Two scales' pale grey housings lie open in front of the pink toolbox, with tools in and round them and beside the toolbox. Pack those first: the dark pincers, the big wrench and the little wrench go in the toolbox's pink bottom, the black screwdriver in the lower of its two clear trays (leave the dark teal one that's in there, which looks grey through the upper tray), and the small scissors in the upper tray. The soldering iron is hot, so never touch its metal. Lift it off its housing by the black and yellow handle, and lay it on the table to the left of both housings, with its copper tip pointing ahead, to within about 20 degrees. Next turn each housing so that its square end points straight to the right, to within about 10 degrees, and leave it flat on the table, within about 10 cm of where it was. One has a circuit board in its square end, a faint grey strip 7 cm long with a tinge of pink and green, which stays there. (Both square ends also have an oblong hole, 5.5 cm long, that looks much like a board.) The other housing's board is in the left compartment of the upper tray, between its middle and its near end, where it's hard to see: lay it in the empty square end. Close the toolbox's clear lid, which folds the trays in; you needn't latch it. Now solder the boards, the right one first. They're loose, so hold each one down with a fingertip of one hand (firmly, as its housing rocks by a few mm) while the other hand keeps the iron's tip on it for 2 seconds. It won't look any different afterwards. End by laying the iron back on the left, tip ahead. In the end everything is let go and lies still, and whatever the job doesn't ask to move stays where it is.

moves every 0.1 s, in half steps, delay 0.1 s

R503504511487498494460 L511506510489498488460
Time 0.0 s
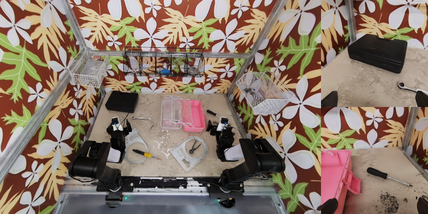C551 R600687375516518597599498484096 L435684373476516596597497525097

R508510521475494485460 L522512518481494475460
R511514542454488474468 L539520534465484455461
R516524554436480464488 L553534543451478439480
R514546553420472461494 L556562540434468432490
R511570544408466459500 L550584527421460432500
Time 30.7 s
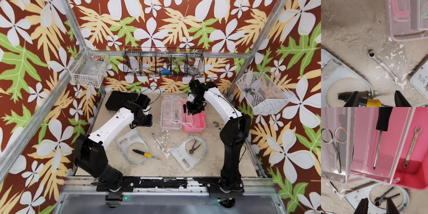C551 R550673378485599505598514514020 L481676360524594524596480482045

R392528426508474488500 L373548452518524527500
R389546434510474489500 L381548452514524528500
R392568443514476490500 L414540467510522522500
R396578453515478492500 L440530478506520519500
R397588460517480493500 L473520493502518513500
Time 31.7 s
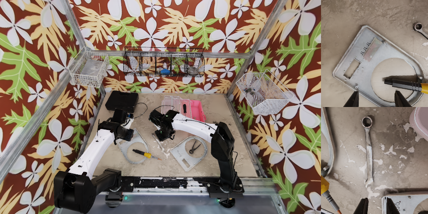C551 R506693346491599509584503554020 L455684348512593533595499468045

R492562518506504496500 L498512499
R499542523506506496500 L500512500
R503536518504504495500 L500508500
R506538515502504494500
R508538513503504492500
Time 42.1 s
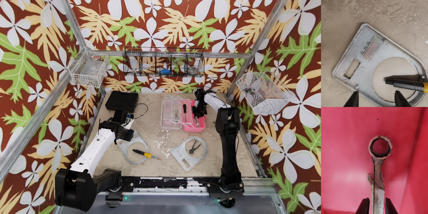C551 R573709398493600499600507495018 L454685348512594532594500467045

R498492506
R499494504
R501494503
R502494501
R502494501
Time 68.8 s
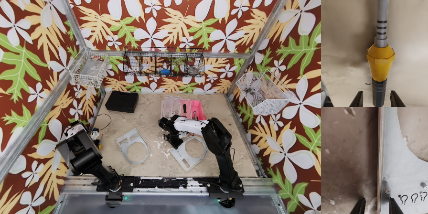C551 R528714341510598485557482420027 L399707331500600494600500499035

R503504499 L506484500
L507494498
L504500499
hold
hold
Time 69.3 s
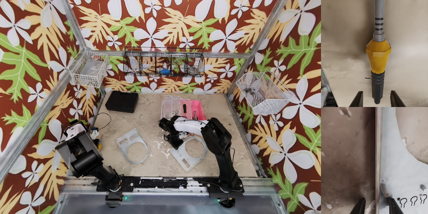C551 R528714341510598485557482420027 L400705331500600494600500499035

hold
R501500498500500500474 L499502502502500501491
R501500498500500500474 L499502502502498501491
R500500500500500500491 L499502502502498501495
hold
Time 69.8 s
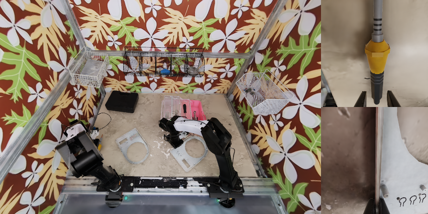C551 R529715341510598485557481420003 L400705331500600494600500499027

hold
hold
R500492500 L515482501501492498500
R498482499 L529460501503486499500
R496464480500478500499 L568452518504470493500
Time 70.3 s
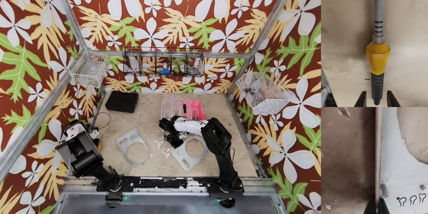C551 R529715341510598485557481420003 L401704332500600496600500500027

R494446460500456500499 L597450537508456490500
R494440441500434500499 L619472554507442485500
R496436429504418501499 L626492559504432480500
R505448428504414501499 L627506538502422480500
R514460433504412499499 L627514517505416478500
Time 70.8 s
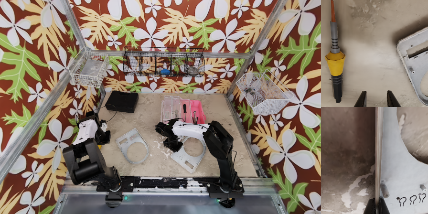C551 R526710331514598487579481441003 L421697342505600503598494520027

R522472440504412499499 L607516470504424482500
R526474446506410502499 L587514436503432484500
R534476454507410504499 L554508440501448490500
R535474463508408509499 L534508454498460493500
R541476471508408509499 L516508476496474494500
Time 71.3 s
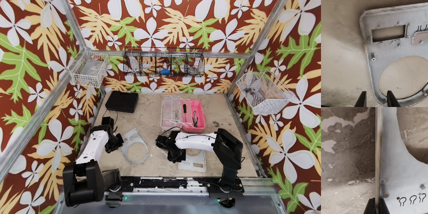C551 R533709316521598493597479491003 L441699335513599511584484552027

R542478474508408509499 L506512483492484497500
R544482483508408509499 L501510490492490499500
R546486490508406509499 L499508491494494500500
R543496504508406509499 L499508491494496500500
R540504513510406509499 L499508491494498500500
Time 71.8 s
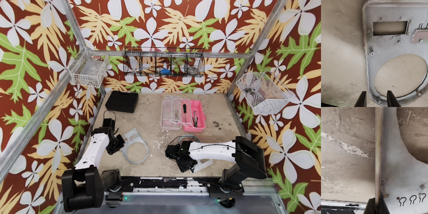C551 R545708308519598502588482543003 L442699333514598511579482558027

R536510525510404509499 L499508491494498500500
R535512535509404511499 L498508493
R534506545509404511499 L499506496
R535500547509402511499 L499502497
R534492551509400511499
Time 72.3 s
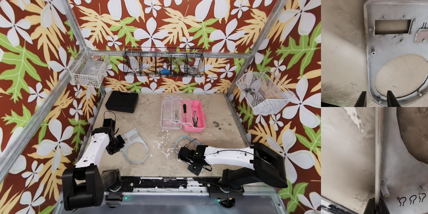C551 R558712310513599509554485583003 L442700333514599510579483559027

R534490551507398511499
R520498542508414509499
R506508534508428509499
R489510522506448508499
R480508515505466510499
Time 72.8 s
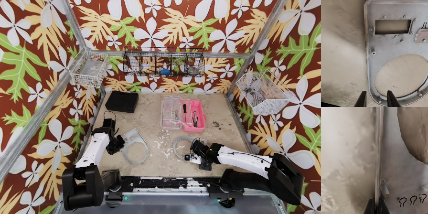C551 R569713317507599515513485598003 L442700333514599510579483559027

R474502508503476509498
R476500503501484509498
R479500499499488508498
R480498498499490510498
R480498498499492510499
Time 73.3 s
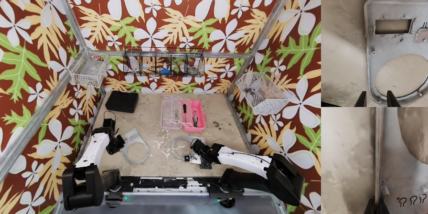C551 R568714319505598517505483598003 L442700333514599509579483559027

R482498496497494508499
R487498496497496508499
R492498497
R494498498
hold
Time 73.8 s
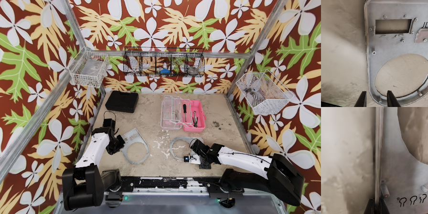C551 R566714318501599517502483599003 L442700333514599509579483559027

hold
hold
R502500501500502500518 L498516499
R502500501500502500518 L497530501
R504498501503502499514 L497554501
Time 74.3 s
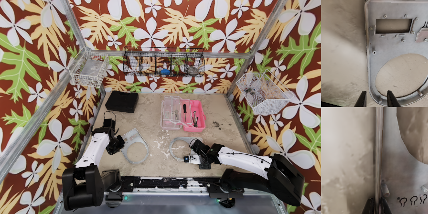C551 R565714318499599515502485599013 L442701332514599508579484560027

R507496504 L497566508502500501500
R508470503504502495500 L496560513506498502500
R506446500504502495500 L496546520510500501500
R504442501504502495500 L494528523512500502500
R503448505505502497500 L493518521510500501500
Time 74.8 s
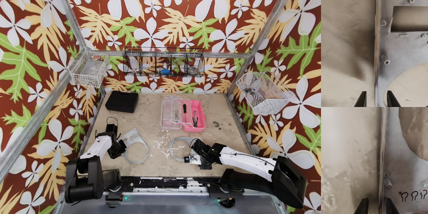C551 R565710317499599515501485599020 L443712330515599505579485560027

R510474501502504494500 L494510517508500503500
R510486501502504494500 L494506513
R506490506504504495500 L495504509
R501488511505504497500 L496504505
R500488513507504498500 L497504503
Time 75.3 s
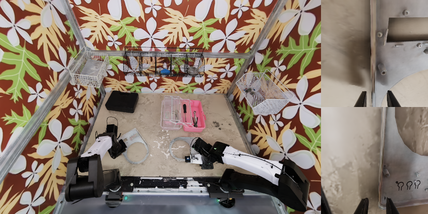C551 R566707316500599514500486599020 L443713332514599508578483560027

R498488512507504498500 L497504503
R498490512506504500500 L497504503
R499494508 L497504501
R503498505
R501498504
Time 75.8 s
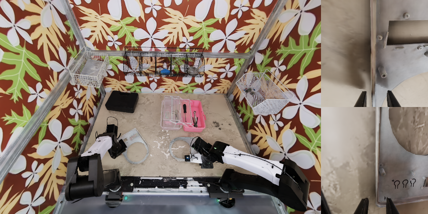C551 R565706317500599516501484599020 L442714332514599509579484560027

hold
hold
hold
hold
R500500500500500500514 L500498500500498500473
R500500500500500500514 L500498500500498500473
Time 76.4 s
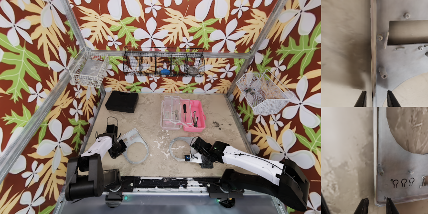C551 R565706317501599516502484599023 L442714332514599509579484559018

R500500500500500500507 L500498500500498500491
hold
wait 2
R489480513501510503500 L500490500
R477460524503518503500 L500482500
R456434551506538506500 L496478518500522500498
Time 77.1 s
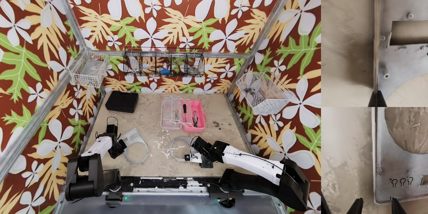C551 R564704318500599517503483599033 L442714332514599509579484559002

R446422567506552506500 L492474535500546500498
R439426583506568508500 L493478554503568499498
R436436591505576510500 L496486562505582497498
R437450595504582512500 L505490561505588497498
R436458597506584515500 L515492558504592495498
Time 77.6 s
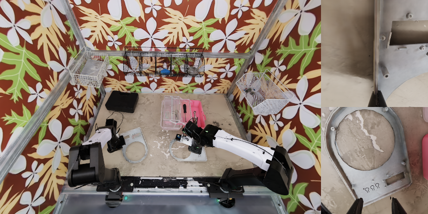C551 R550687335498597523537479590033 L440711339514599503593486535002

R433460600507586517500 L523492558504594495498
R430462603507586517500 L530492556502594494498
R429464605508588520500 L537492552502596494498
R431468606508588520500 L541492549500594494498
R434476604506588519500 L545494542500594494498
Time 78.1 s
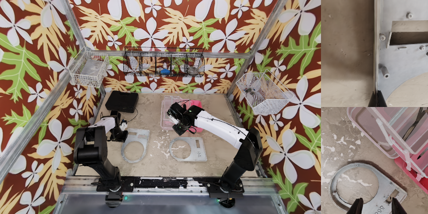C551 R532676357498595530579483559033 L442711351514599496597486483002

R433484608506590521500 L546496538497592495498
R439508600506586521500 L551496532497592497498
R447532590504580518500 L554496528497592497498
R469544561501564511500 L558496521495592496498
R481544544500548506500 L559496518495590496498
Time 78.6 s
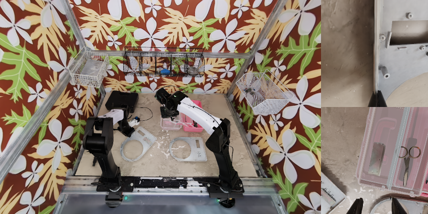C551 R515672379497593538599498512033 L451711360510599490574486434002

R499534521498530499500 L562498510492590497498
R506524513499518497500 L564498504492590497498
R508518509499510496500 L565498496492590499498
R508522507499506496500 L564500492492590499498
R506522508500504494500 L548508489492574499498
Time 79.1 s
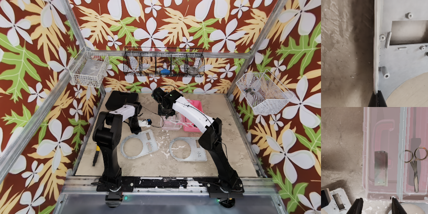C551 R513674382500593537600502497033 L464711364502599486523486404002

R506522508500504494500 L535520489492556499498
R504522508500502494500 L517520487492534499498
R503520505 L511518491492520497498
R501512504 L508510494494512498498
R499506502 L508508494494508498498
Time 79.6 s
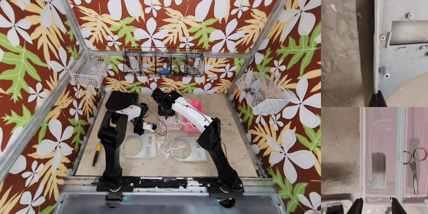C551 R514676383503593537600499495033 L467713364498599484503484401002

L508508494494508498498
L508508494494506498498
L508508494494506498498
L508508494494506498498
L508506494494506498498
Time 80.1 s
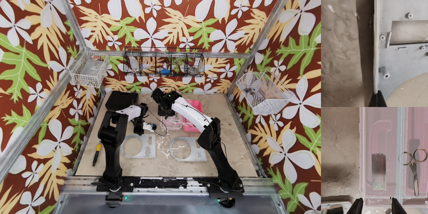C551 R514676383503593538600499495033 L467713363498599483501483401002

L508504496
L507502498
L505500497
L503500497
hold
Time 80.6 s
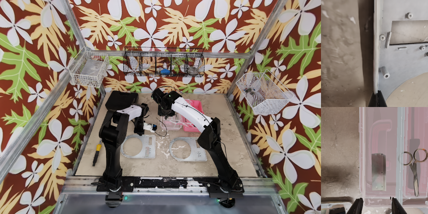C551 R514677383503593538600499495033 L468714363498598482499482402002

hold
hold
L503500499500498500540
L503500499500498500540
L501500498500498500527
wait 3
